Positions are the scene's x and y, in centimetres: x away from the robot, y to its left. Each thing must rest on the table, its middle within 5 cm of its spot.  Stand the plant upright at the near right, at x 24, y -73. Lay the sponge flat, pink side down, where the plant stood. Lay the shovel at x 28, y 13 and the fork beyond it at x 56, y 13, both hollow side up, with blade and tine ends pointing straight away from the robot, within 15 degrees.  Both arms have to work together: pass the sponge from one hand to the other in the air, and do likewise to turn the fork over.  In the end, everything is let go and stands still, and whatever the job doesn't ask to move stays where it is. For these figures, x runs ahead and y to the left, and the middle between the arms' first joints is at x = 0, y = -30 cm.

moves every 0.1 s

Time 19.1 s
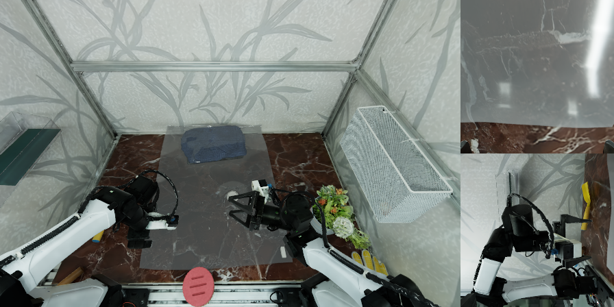C550 R499641317403502525501600497094 L431676310503600504506504400094

L563486461500563502500
L563486460500563501500
L562490457500563502500
L560493454499563502500
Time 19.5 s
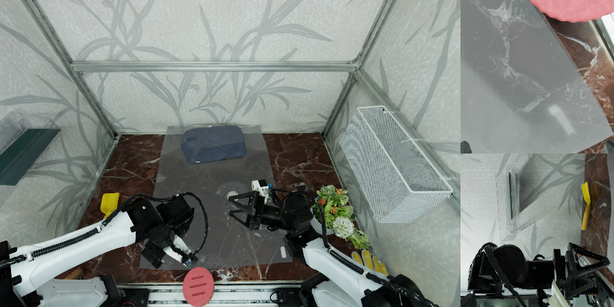C550 R499641317403502525501600497094 L455674295501600502435503424094

L554494456499556502500
L548494459499550501500
L535494469499537501500
L525494477498528500500
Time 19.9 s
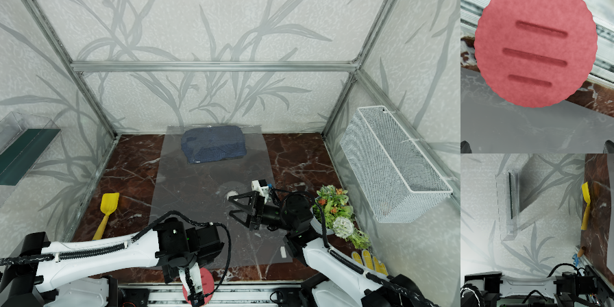C550 R499641317403502525501600497094 L470674282499600502407500464094

L513494487498516500500
L506493493498509499500
L502493496498505499500
L502493497498504499500
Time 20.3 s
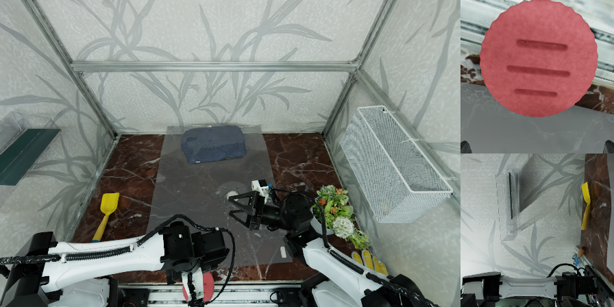C550 R499641317403502525501600497094 L472674281499600502404499472094

L502493496498504499500
L502493496498503499500
L502494496498503499500
L501496496
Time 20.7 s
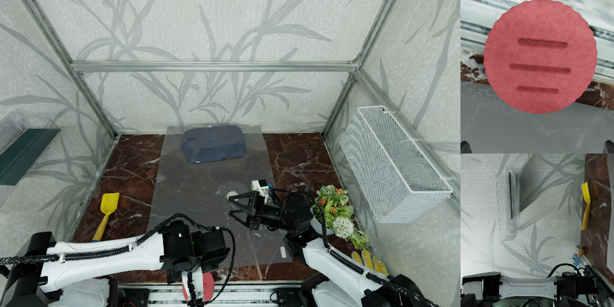C550 R499641317403502525501600497094 L473673281499600502403500474094

L500498496
L500499496
L500499497
hold
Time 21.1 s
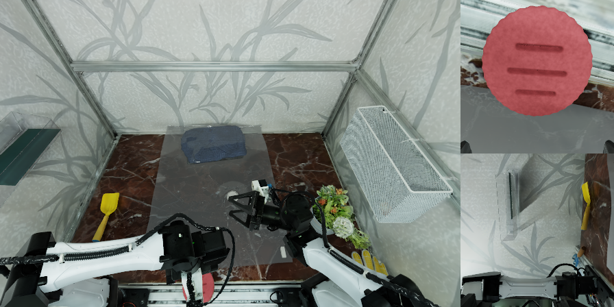C550 R499641317403502525501600497094 L472673280499600501403499475094

hold
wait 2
L503503502501500498500
L506507503501500497500
L506517504501500497500
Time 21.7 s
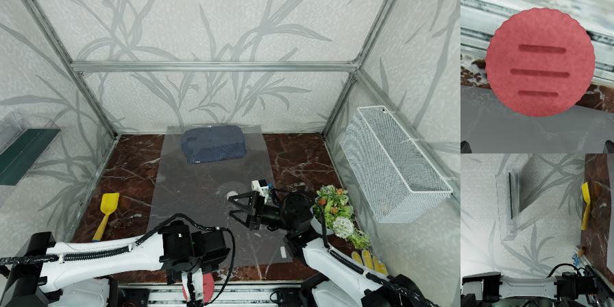C550 R499641317403502525501600497094 L473673280500600501403501475094

L504527503
L501535502
L501538501
L502537500
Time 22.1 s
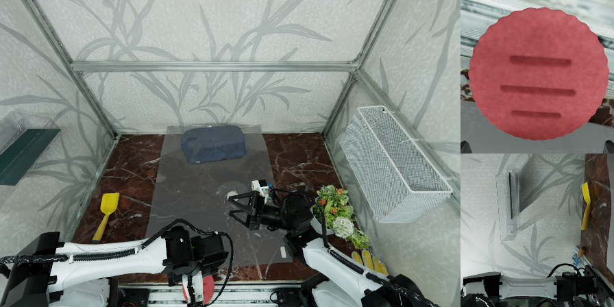C550 R499641317403502525501600497094 L472681280501600501403501476094

L503535498500500500500
L504529497
L504526495500500501500
L502521496
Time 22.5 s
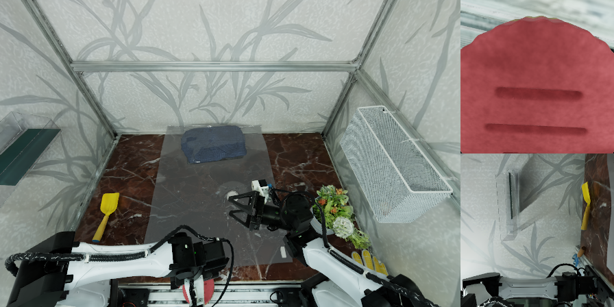C550 R499641317403502525501600497094 L473688279501600501403501477094

L500518497
L498514498
L498512499
L498510500
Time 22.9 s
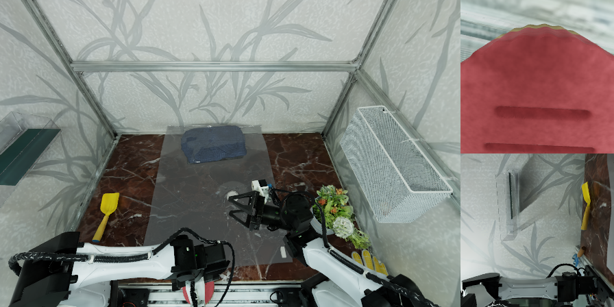C550 R499641317403502525501600497094 L473690278501600501402502478094

L497510500500498502500
L497510500500498502500
L496510500500498502500
L497508500
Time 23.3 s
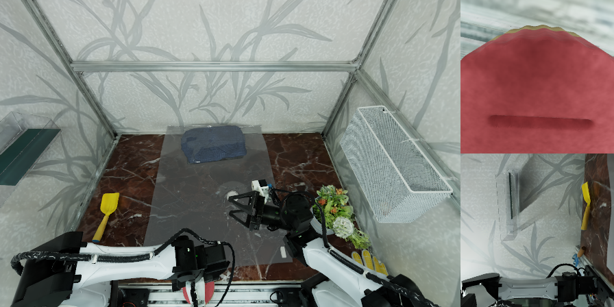C550 R499641317403502525501600497094 L473691278500600501403501477094

L498505500
L500502501
hold
hold
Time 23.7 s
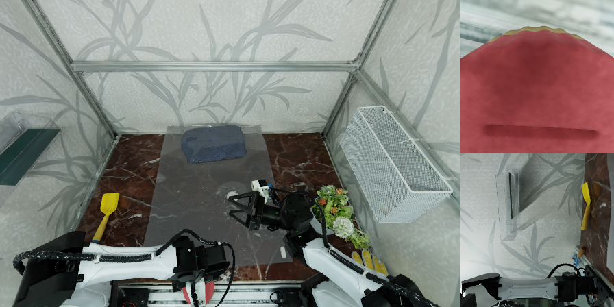C550 R499641317403502525501600497094 L473692278501600501403501476094

hold
hold
L498500500500500502460
L497500500500500502460
L498495499499501501460
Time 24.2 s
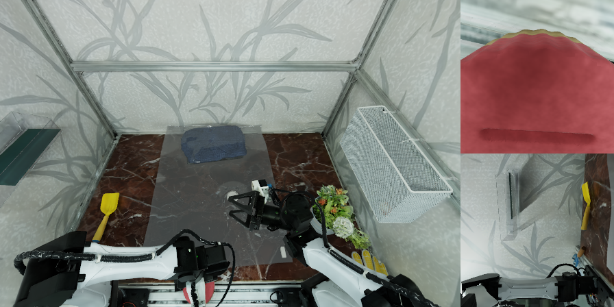C550 R499641317403502525501600497094 L473692278500600500403500476081

L500490499499501500460
L502476504497500492460
L505463510495498483490
L508444525495494467490
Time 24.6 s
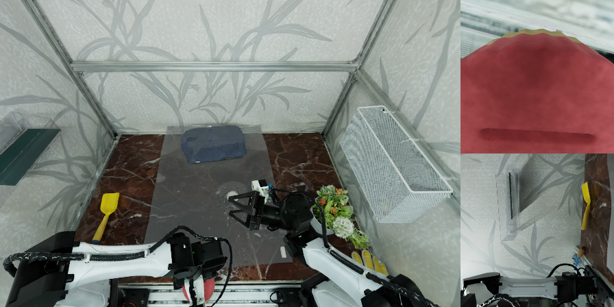C550 R499641317403502525501600497094 L473689278504600499403504475081

L509433538496491455490
L508429552501490446490
L512426561506490440490
L514429563513494441490
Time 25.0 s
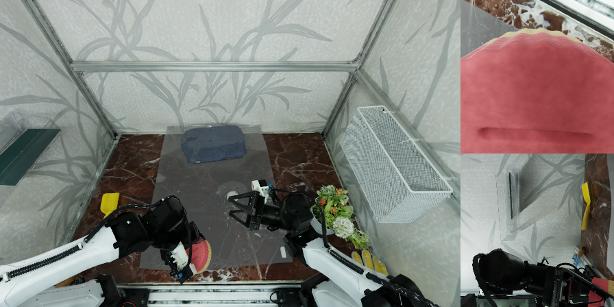C550 R499641317403502525501600497094 L470669298553584508427550454081

L517429562519497443490
L521432554524501449490
L522433549528502453490
L523434543531503459490
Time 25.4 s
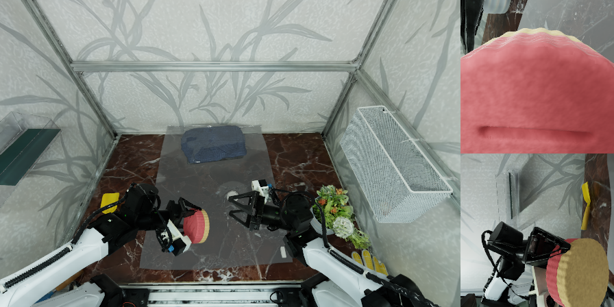C550 R499641317403502525501600497094 L472658315582552525460582459081

L521435541532502463490
L520441538532502468490
L517445536531501472490
L515451532529501476490
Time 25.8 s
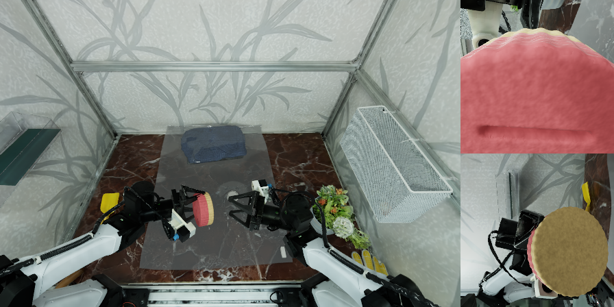C550 R499641317403502525501600497094 L478651327591524533482596477081

L513454528527500479490
L510460521523500484490
L507465515519500487490
L503467509515500490490
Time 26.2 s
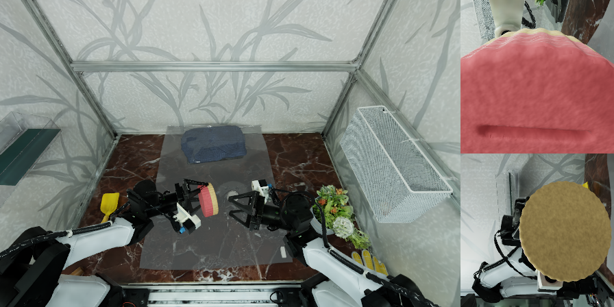C550 R499641317403502525501600497094 L481648333593510535493599490081

L502469506512500492490
L501472504510500493490
L500475504509500494490
L500477503508500495490
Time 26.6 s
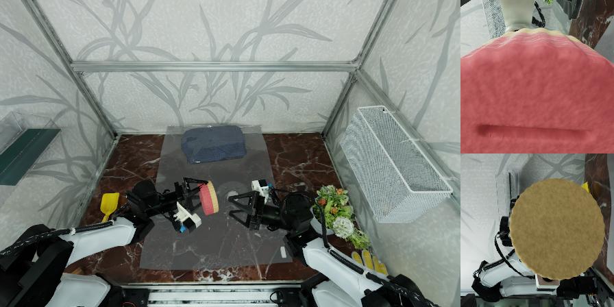C550 R499641317403502525501600497094 L481646333593506536496600494081

L500479503507500496490
L500482503506501496490
L500485503505500497490
L499490502503500498490
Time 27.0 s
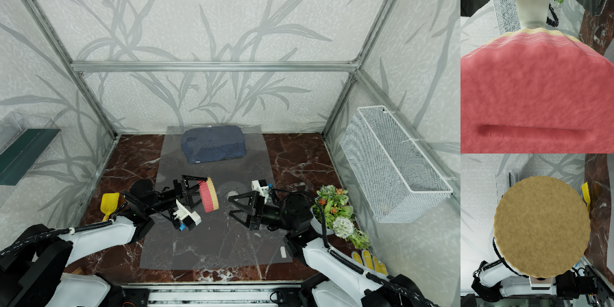C550 R499641317403502525501600497094 L481641334594501535499600499081

L499496501
hold
R496499503500501500500
R492498505501502501500
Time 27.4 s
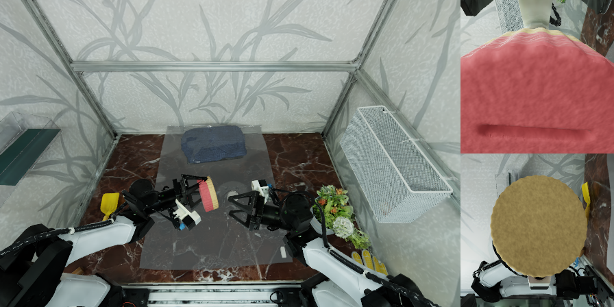C550 R499641317403502525501600497094 L481641334594500535500600500081

R483497508
R477497509
R472496510
R471496511501502501500
